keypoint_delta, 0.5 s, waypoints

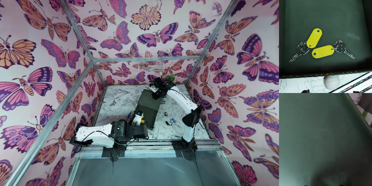R 128 649 478, -21 93 30, 82 0 57, 32. L -20 617 210, 30 78 55, 90 -4 -43, 42. Camera 877, -2 77 63, 100 3 0

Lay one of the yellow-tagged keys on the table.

R500476500488488525481487520 L520511620464545399502539432
